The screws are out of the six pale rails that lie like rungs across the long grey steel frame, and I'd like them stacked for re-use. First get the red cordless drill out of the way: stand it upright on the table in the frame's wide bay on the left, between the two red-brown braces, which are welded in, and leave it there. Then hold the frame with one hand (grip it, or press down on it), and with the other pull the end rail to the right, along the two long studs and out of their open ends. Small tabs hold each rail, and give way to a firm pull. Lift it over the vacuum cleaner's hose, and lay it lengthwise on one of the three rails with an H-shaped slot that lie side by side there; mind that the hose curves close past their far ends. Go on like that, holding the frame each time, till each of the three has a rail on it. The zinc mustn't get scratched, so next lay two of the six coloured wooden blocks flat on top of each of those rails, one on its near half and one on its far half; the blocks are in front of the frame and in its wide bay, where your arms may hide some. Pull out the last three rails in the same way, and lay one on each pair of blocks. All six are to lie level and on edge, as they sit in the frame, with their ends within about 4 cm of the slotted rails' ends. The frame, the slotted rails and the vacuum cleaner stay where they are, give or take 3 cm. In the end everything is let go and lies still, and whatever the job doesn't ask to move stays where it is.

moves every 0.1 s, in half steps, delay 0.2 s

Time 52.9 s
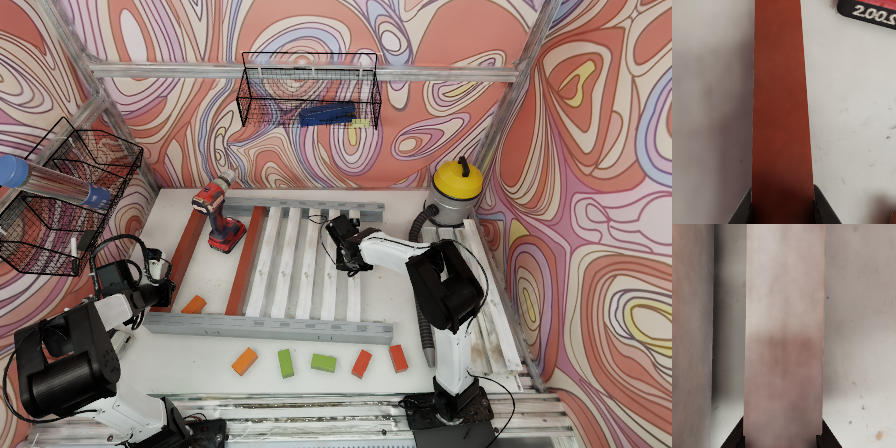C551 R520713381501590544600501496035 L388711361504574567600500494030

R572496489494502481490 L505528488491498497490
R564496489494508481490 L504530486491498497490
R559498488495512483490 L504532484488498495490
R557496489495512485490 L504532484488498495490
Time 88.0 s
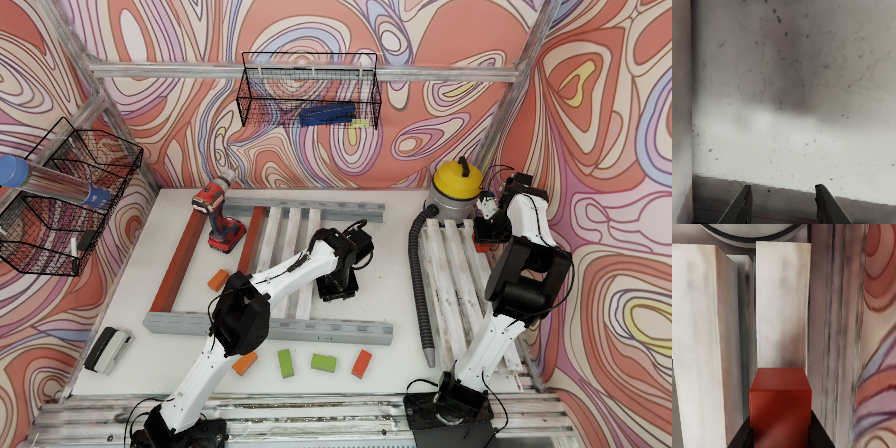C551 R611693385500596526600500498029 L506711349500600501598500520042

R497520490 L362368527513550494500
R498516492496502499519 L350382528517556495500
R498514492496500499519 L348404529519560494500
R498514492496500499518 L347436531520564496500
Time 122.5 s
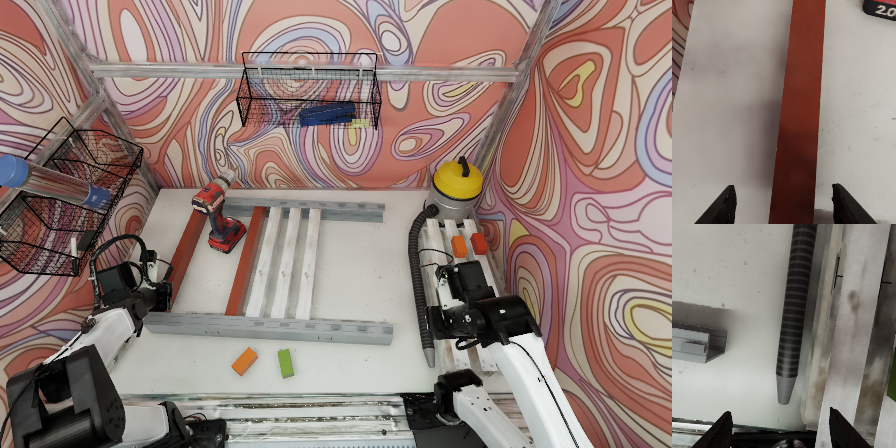C551 R558683318493594534599503512058 L386702353483574566598516507057

R322524485511514507500
R332518498516520510500
R329506501517514516500
R324502499517508516500
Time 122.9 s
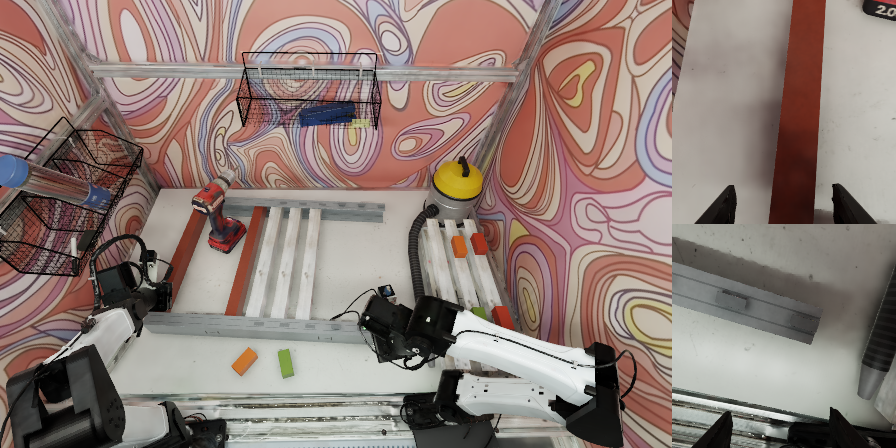C551 R533691311496596527598498522058 L386702353483574566598516507057

R325508496514502512500
R329514493513500509500
R334518491512496507500
R347518492514496506500
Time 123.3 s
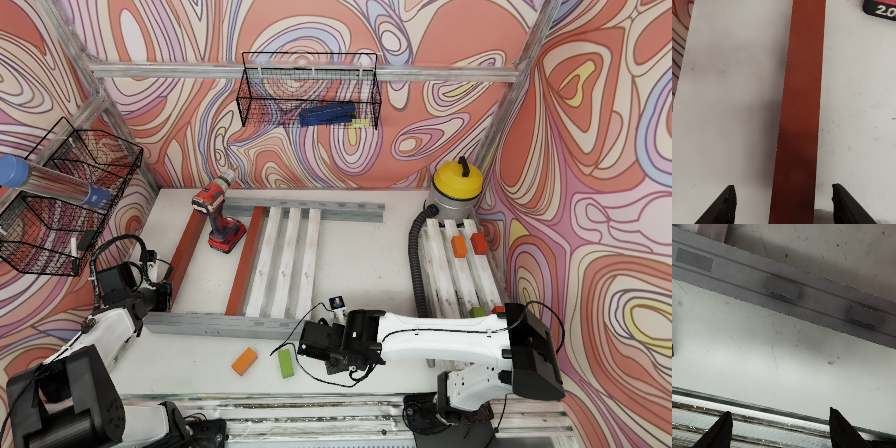C551 R503697306494596527597499525058 L386702353483574566598516507057

R360518492514496506500
R395512498514498504500
R423506502512500505500
R461496510511502503500
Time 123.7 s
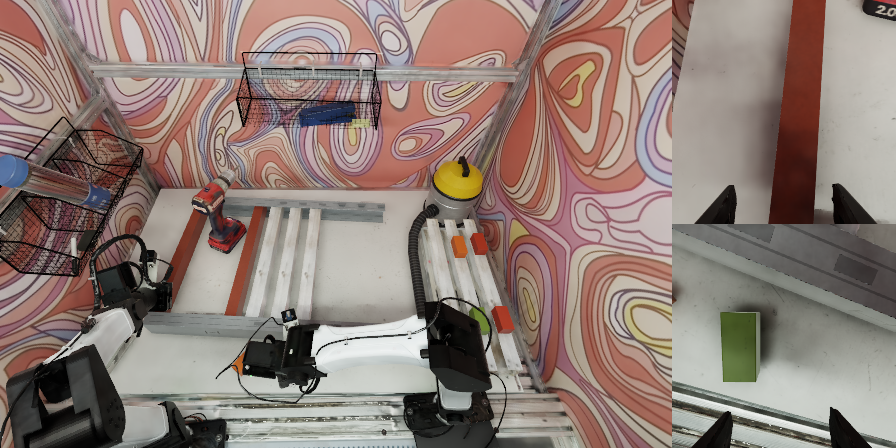C551 R480703303491596528595500530058 L386702353483574566598516507057

R481490512511504503500
R491488511513504500500
R493488511513504500500
R493488511513504500500
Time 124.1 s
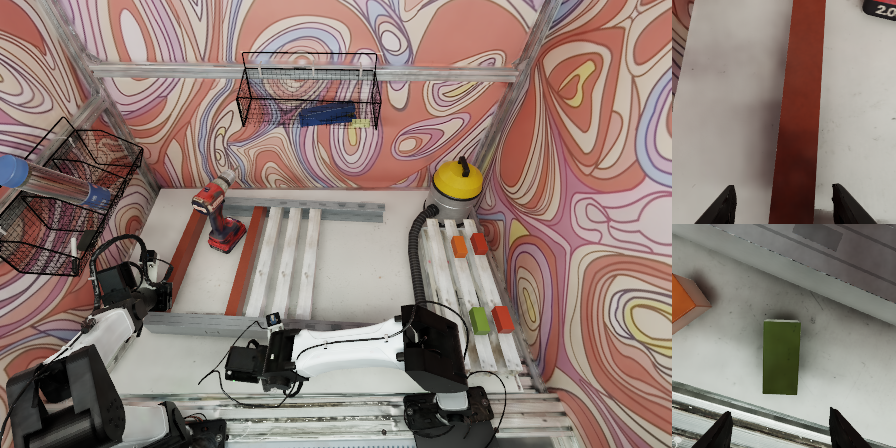C551 R476704303490596528595501531058 L386702353483574566598516507057

R495490510510504499500
R498492509510502499500
R502496508506502498500
R506498505
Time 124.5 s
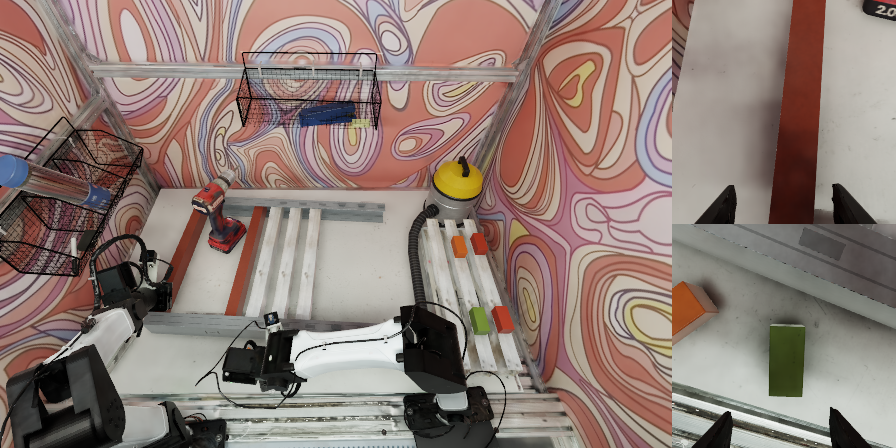C551 R474703303489595531595501530058 L386702353483574566598516507057

R505500503
hold
hold
hold
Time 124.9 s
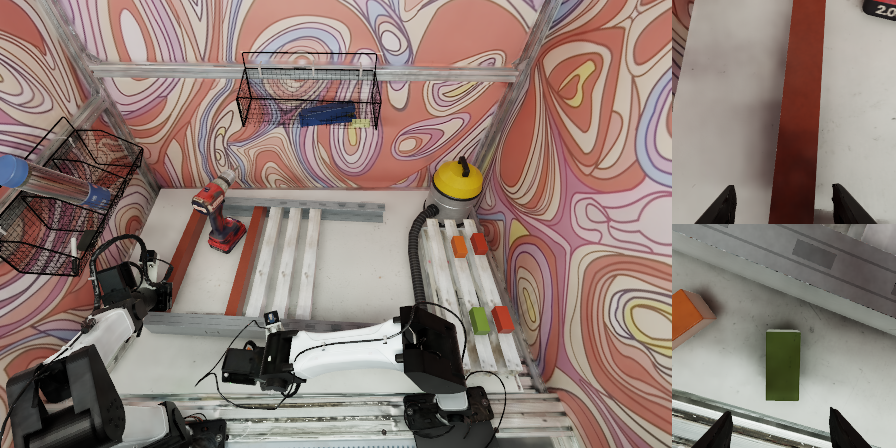C551 R475703304490594533596500529058 L386702353483574566598516507057

hold
R493514504501500502500
R484530511500500506500
R482548516
R485560521
R490566524
R493564525
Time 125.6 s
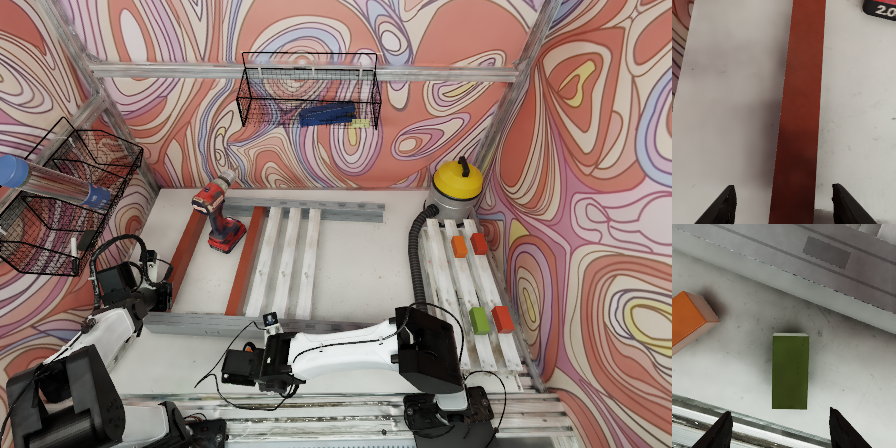C551 R473707305489594533596501529058 L386702353483574566598516507057

R496558522500500500500
R501552518499498498500
R500536513
R503522510
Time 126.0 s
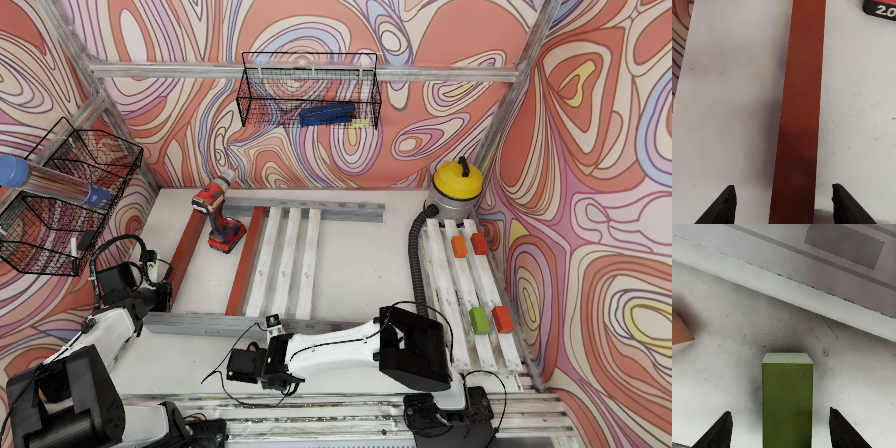C551 R473715307490594533596500528058 L386702353483574566598516507057

R502512506498498501460
R504510505498498501460
R504510505498500499460
R506510505498500499473
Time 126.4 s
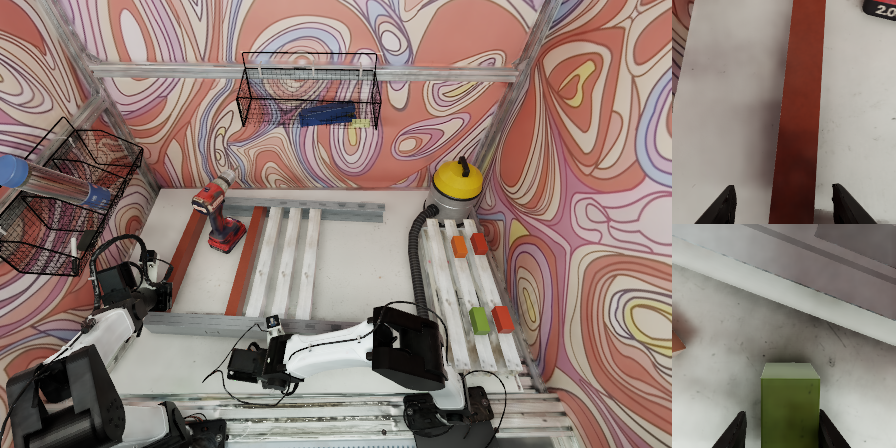C551 R473717308490594534596500528029 L386702353483574566598516507057

R505510503498500499473
R506510500498498499473
R515494495498500494490
R524476491497500490490
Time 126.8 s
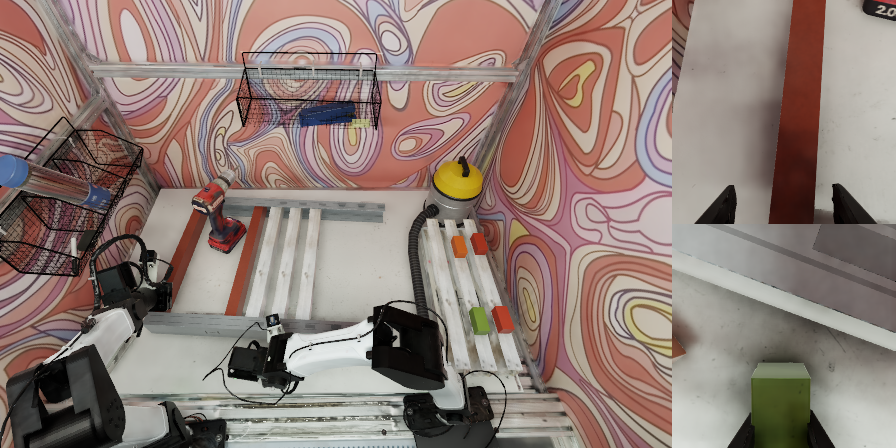C551 R473717309490594534596500528029 L386702353483574566598516507057

R527450486497500489490
R526424482497500490490
R536394495
R541368513
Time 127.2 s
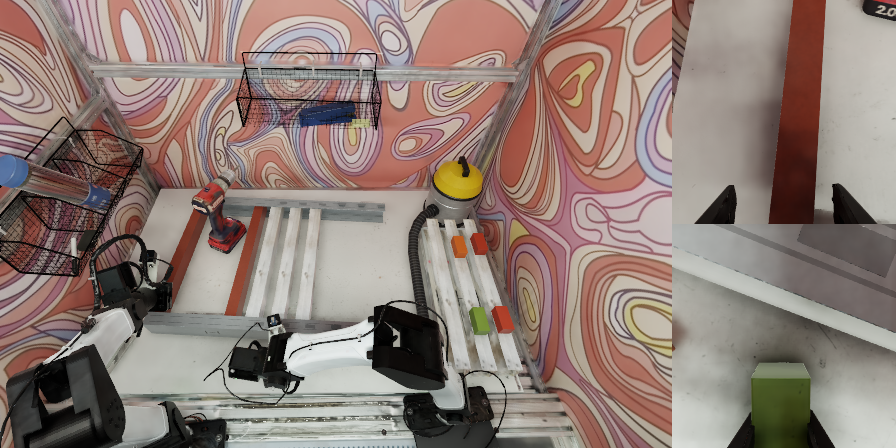C551 R476716308496594533596494529029 L386702353483574566598516507057

R568360538498502507490
R592364562499502504490
R613382577499504502490
R627402577
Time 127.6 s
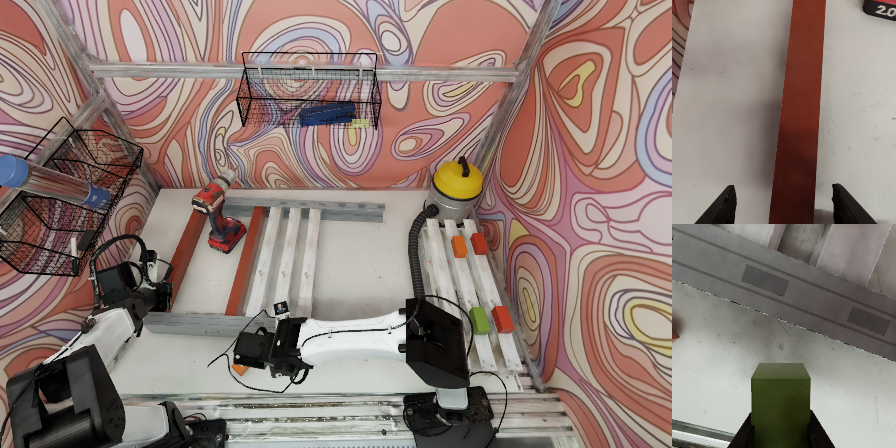C551 R483698314493594533596498526029 L386702353483574566598516507057

R633422573497500497490
R628428572
R625434575498496501490
R623438576498496501490
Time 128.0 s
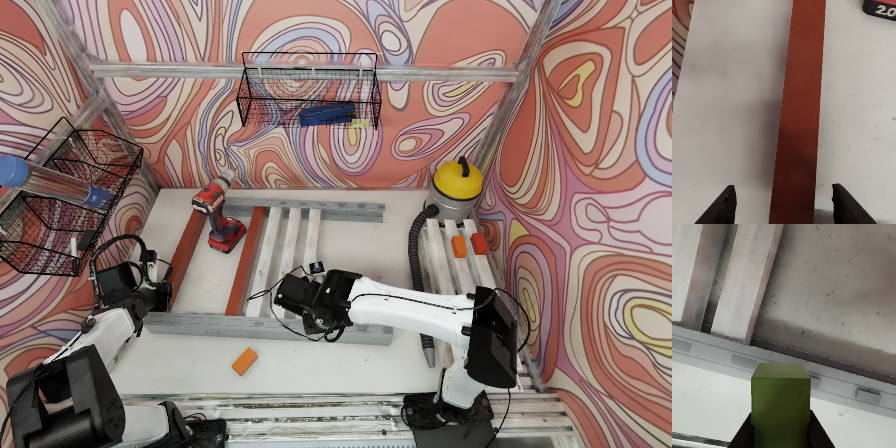C551 R501687328495594533598498520029 L386702353483574566598516507057

R624448578499494502490
R624454578499494502490
R620462581501494504490
R615464584504494505490
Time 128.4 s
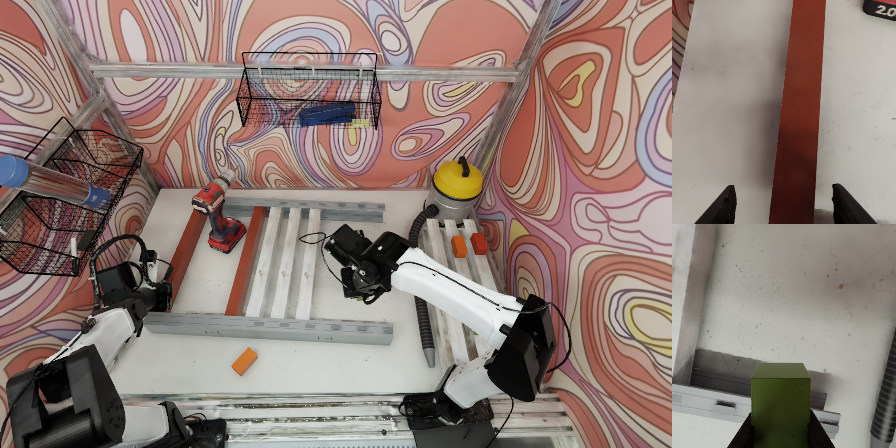C551 R526679346498595533599498513029 L386702353483574566598516507057

R613468591506494507490
R610468601511494507490
R606478610512494507490
R605490615512496507490
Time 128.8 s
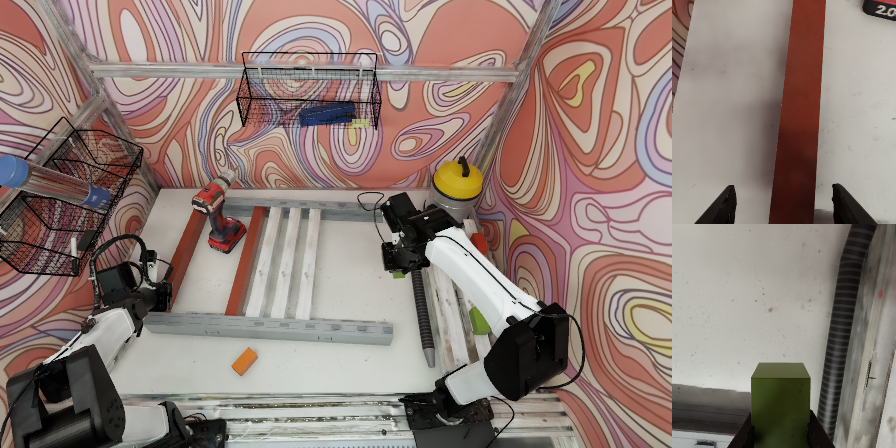C551 R550677359500595530600498505029 L386702353483574566598516507057

R606500616514498506490
R607508620518500505490
R593524608518500503490
R577536596518502503490
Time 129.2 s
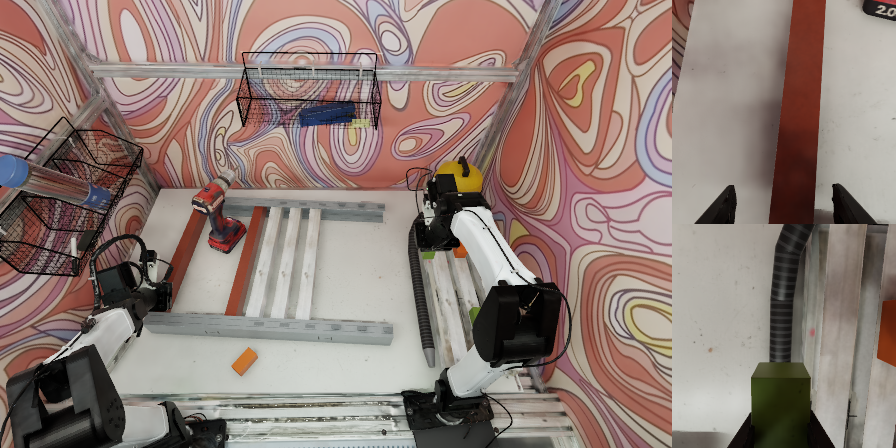C551 R569681373502596529600498499029 L386702353483574566598516507057

R537536562513498502490
R509530537512496505490
R492510521512494505490
R488498516510494505490
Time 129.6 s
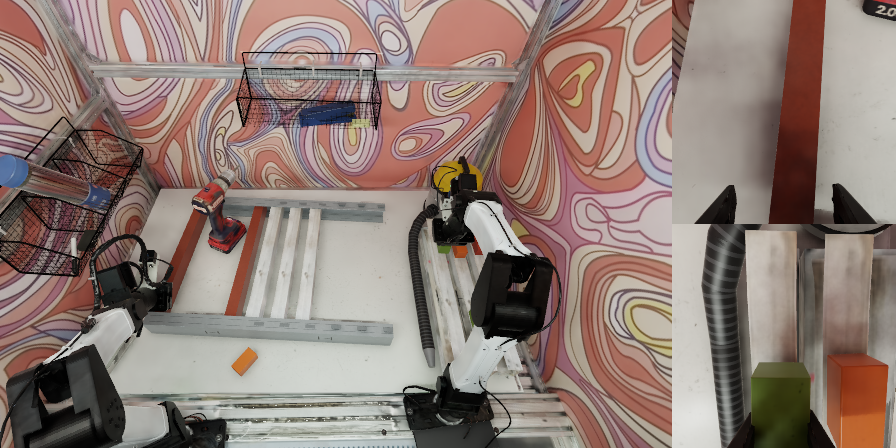C551 R583692383504595530600498495029 L386702353483574566598516507057

R487484521511496503490
R489480520511496503490
R488482516509498503490
R490482516507498504490
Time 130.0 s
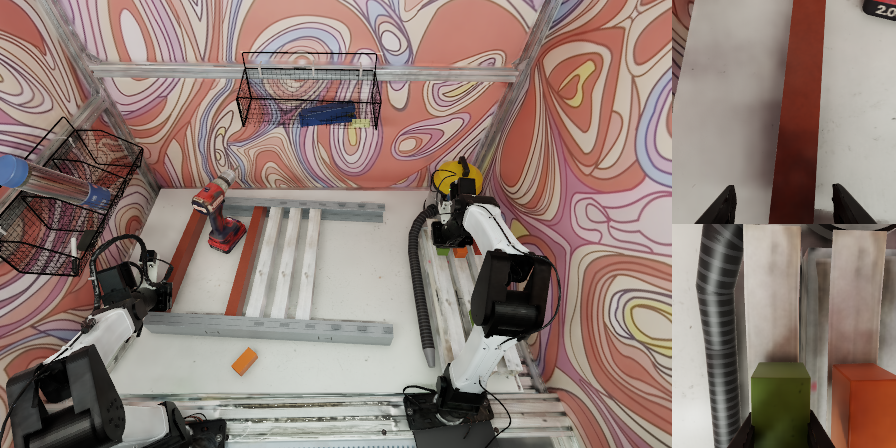C551 R583694383503595530600498496029 L386702353483574566598516507057

R491484513507498504490
R493484511507498502490
R495484510507500502490
R498486509
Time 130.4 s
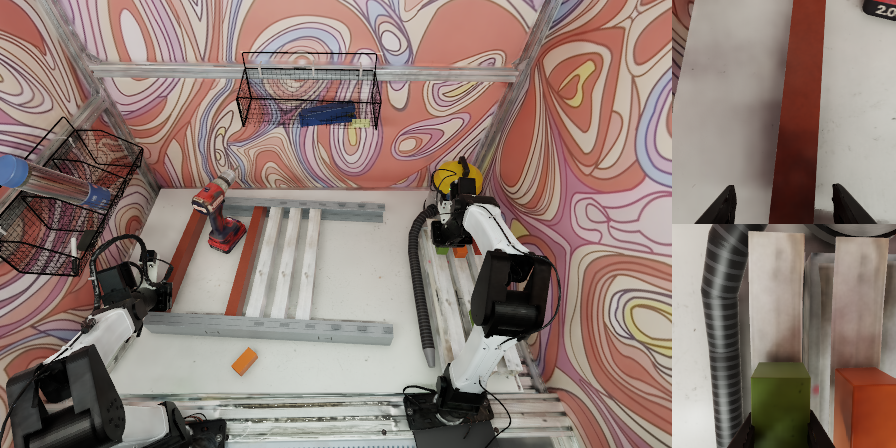C551 R582694384501595532600500497029 L386702353483574566598516507057

R500486506
R499488504
R501492502
R500494500
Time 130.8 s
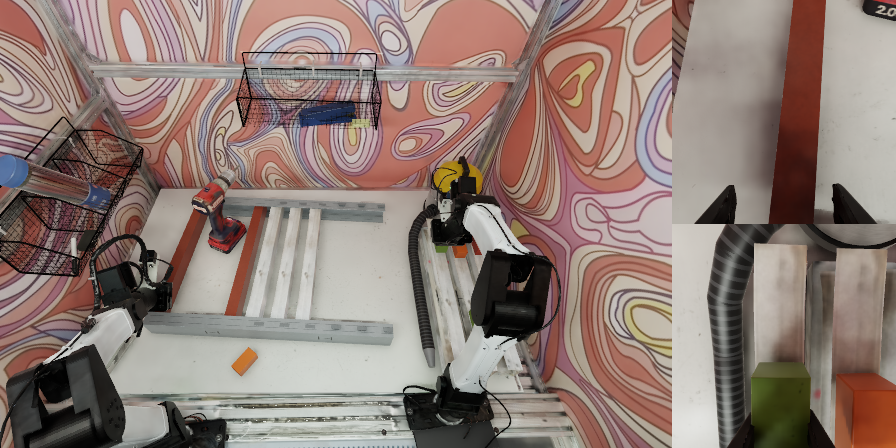C551 R582693385501594533600500497029 L386702353483574566598516507057

R499494498
R499494498
R499496498
hold
hold
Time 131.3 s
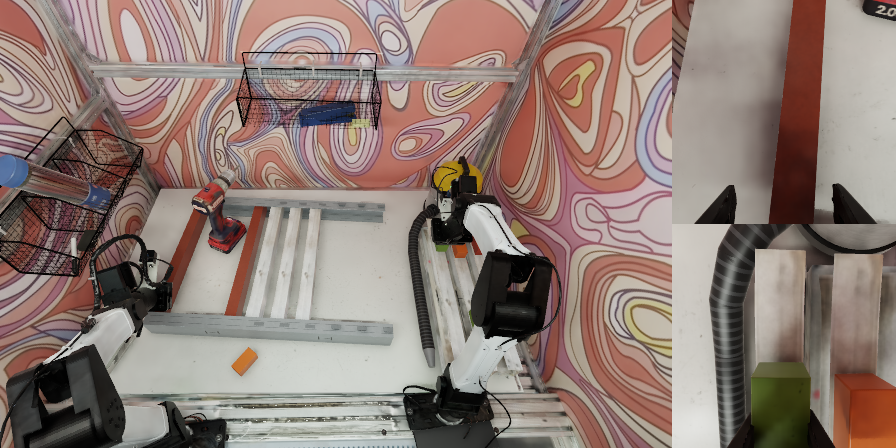C551 R582692385501594534600500497029 L386702353483574566598516507057

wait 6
R498512501
R497522503
R498528499
R498536492494498500490
R497532490494498500490
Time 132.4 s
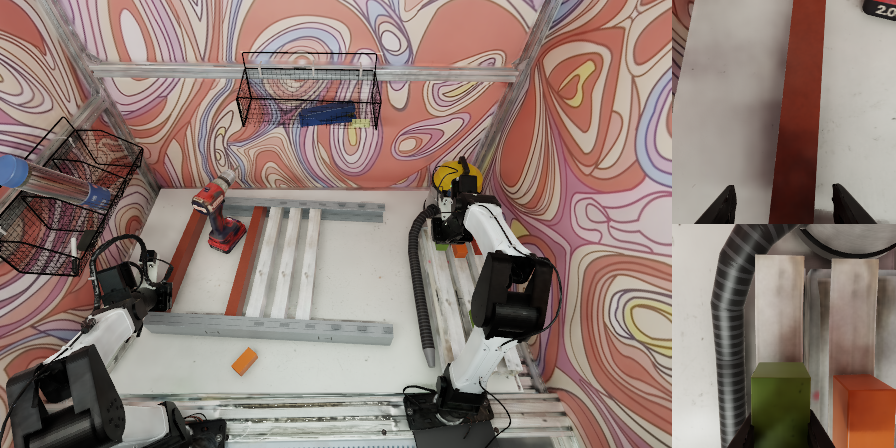C551 R582692386501593536600500497029 L386702353483574566598516507057

R498524494
R498522494496498499520
R498520494496498499520
R498518494496498499518
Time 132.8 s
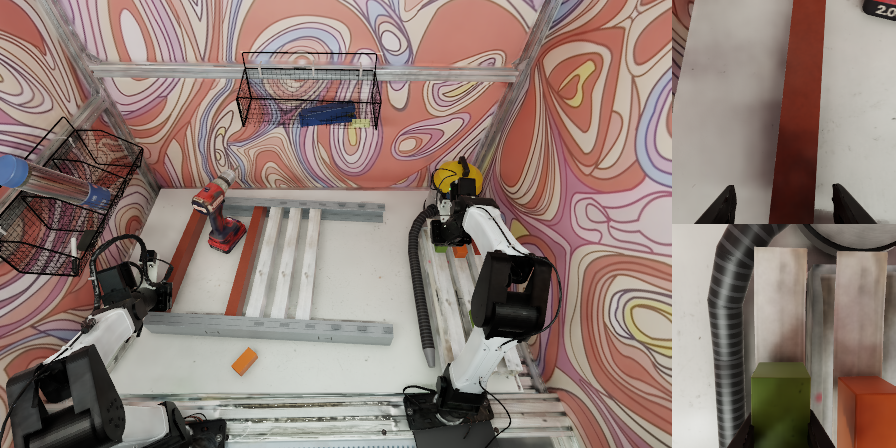C551 R582694385501594535600500497029 L386702353483574566598516507057

R498518494
R498518494
R499514496
R498496486492500500500
